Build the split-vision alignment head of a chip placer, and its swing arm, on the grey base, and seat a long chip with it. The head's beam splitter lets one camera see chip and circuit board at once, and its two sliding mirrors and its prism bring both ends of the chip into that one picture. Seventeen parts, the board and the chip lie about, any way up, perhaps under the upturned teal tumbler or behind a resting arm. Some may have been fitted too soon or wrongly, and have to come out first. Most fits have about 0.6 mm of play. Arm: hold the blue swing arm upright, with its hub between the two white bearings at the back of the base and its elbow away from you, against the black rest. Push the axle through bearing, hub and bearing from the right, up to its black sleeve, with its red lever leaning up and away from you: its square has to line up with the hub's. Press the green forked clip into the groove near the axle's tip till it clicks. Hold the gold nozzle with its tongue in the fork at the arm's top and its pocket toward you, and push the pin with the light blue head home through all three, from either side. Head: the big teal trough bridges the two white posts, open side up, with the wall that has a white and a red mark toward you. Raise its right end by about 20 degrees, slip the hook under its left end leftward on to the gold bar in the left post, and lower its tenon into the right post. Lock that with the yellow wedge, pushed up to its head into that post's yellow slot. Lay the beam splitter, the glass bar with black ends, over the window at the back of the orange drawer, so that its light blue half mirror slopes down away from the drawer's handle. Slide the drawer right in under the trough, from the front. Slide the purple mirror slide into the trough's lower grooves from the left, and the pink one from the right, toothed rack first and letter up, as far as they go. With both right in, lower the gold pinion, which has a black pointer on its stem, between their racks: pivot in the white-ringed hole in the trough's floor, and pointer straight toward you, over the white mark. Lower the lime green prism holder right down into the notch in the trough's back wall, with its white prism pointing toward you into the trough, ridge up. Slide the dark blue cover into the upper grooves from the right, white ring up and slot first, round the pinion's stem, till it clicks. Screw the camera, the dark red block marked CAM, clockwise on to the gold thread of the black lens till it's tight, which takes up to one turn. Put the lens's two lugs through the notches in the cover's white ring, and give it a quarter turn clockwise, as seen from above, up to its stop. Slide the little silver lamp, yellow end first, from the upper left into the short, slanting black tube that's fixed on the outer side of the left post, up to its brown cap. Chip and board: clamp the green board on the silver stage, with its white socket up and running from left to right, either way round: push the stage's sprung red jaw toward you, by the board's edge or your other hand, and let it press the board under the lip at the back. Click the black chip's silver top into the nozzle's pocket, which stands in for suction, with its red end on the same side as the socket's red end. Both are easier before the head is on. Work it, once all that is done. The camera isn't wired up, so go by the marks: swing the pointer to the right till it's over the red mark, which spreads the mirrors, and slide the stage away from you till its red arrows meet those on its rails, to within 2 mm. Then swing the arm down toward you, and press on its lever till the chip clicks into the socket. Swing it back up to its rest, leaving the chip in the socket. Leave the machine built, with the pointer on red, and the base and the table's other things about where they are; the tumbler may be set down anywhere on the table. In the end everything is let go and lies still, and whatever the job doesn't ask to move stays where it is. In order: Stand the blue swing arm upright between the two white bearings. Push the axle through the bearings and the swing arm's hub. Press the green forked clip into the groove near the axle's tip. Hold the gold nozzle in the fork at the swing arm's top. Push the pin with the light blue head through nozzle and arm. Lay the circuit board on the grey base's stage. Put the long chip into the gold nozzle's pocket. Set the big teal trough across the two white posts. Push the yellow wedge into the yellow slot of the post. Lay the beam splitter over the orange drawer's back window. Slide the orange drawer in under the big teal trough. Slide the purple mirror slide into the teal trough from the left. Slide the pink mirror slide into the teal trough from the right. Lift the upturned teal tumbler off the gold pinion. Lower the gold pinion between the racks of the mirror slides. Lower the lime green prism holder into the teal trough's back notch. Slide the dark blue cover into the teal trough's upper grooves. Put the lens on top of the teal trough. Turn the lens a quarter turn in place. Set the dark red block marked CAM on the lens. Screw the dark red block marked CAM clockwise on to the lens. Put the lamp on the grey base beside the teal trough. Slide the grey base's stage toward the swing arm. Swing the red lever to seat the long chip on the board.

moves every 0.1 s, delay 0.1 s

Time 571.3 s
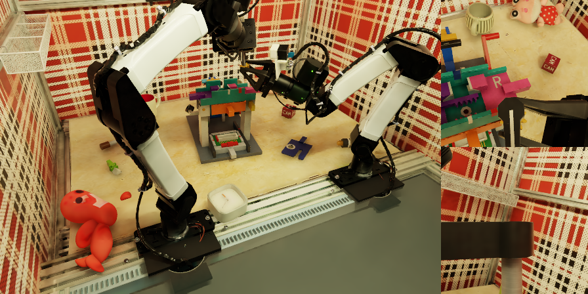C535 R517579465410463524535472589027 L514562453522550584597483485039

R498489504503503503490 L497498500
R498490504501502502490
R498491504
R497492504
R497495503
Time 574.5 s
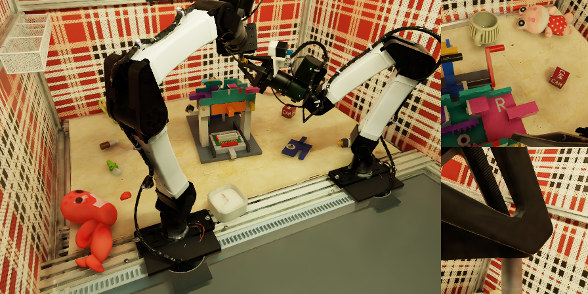C535 R516576466412460525539470587027 L515567465519549585598484488039

L502505503
L501504502
L501503501
L501502501
L500501501499500500460
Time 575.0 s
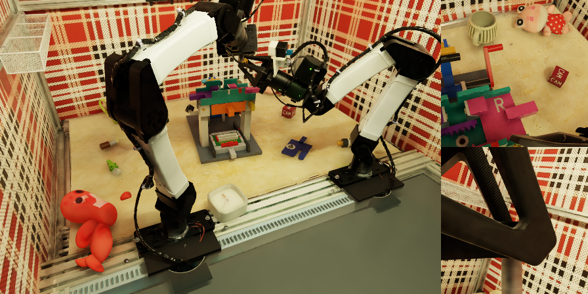C535 R516576466412460525539470587027 L516568465520549585598484486039

L500500500500500500460
L500499500500500500482
L501499499500500500481
L501499499500500500481
L500500499
L500500499
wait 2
R500500500500500500520
R500500500500500500520
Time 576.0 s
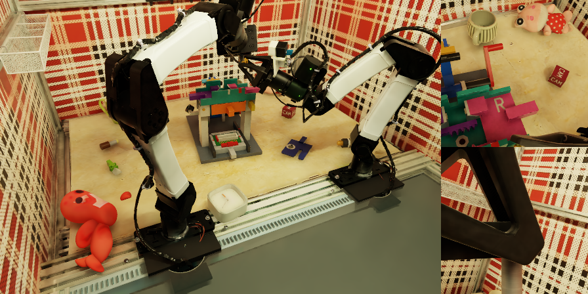C535 R516576466412460525539470587028 L516568466520549585598484486019

R506503499500500500518
R512506497
R523511494
R531510491
R526510497496498497500
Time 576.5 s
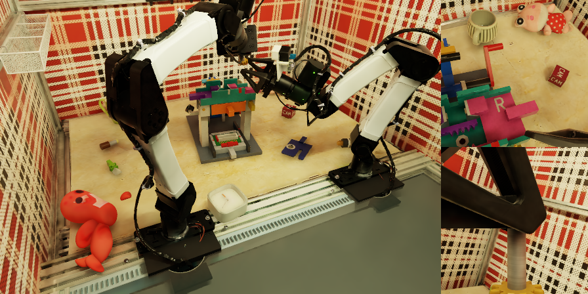C535 R520580465411462526538470587046 L516568466519549585598484487019

R516510505492497492500
R507515512487495486500
R501526513483493481500
R497531512481491478500 L494506509496494502490
R496530511480490477500 L489513517492488504490
